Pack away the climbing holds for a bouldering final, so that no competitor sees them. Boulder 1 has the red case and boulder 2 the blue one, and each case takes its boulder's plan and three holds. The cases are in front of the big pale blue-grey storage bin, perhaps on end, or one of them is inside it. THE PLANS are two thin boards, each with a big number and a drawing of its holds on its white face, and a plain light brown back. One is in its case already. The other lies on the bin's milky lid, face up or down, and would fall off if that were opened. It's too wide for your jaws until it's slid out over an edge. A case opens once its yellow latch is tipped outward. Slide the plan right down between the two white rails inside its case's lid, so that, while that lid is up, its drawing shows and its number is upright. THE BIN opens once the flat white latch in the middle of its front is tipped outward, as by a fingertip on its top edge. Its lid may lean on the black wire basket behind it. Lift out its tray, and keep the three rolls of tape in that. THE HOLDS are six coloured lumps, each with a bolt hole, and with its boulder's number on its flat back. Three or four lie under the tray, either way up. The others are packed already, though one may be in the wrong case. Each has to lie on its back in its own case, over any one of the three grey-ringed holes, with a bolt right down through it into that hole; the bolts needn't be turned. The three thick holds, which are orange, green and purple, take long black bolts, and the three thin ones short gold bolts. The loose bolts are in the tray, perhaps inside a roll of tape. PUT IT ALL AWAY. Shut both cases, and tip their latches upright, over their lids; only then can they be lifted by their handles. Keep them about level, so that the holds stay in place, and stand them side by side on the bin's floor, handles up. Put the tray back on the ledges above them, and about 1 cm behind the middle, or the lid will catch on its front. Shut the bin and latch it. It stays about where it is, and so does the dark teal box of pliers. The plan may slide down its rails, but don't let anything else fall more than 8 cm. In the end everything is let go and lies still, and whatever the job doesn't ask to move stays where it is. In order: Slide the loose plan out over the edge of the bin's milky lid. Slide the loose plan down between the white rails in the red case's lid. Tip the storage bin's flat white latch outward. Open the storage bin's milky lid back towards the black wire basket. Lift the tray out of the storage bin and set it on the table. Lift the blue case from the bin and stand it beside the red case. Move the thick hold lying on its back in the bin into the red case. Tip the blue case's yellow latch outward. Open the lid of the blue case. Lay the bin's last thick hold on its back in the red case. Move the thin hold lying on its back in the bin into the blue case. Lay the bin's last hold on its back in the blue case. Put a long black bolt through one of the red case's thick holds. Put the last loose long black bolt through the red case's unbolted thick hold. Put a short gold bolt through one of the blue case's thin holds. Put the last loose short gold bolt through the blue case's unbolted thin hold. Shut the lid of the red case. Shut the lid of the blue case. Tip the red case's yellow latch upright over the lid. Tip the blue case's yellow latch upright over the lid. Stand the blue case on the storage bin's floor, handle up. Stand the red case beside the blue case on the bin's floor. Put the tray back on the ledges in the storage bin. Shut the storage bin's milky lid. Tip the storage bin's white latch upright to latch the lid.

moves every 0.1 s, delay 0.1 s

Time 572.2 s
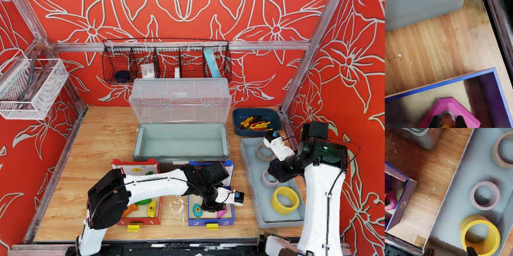C550 R562656337481591537590501544025 L525702323550586489474503403015

L502502497
L501502499
L500502500
L500502500
L500502500
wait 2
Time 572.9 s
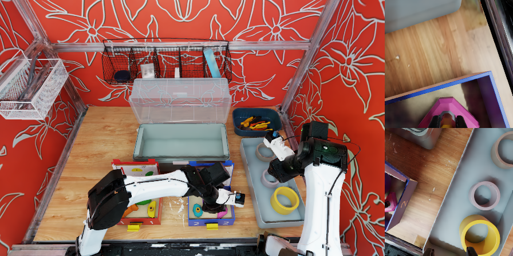C550 R562656337481591537590501544025 L525702322550586489474503403015

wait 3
L500501500
hold
L500502500
L500503500
L499504500
L499505499
L498505499
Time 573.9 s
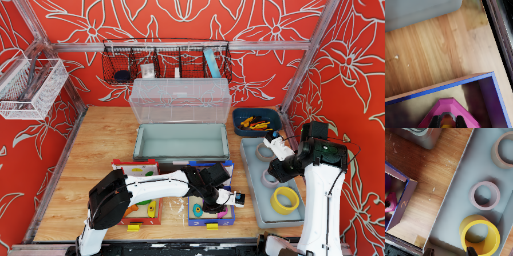C550 R562656337481591537590501544025 L525703322550586489474503403015

L499505500
L499505500
L499506500
L500509500
L500511500
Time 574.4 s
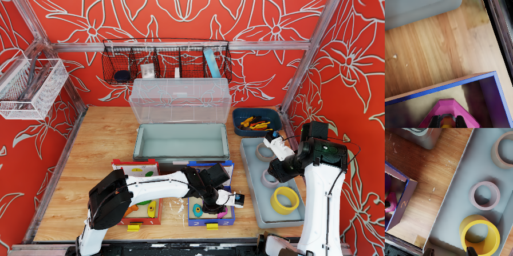C550 R562656337481591537590501544025 L525705322551585489474503403015

L500512500
L500508500
L500504500
L500504500
L499504500
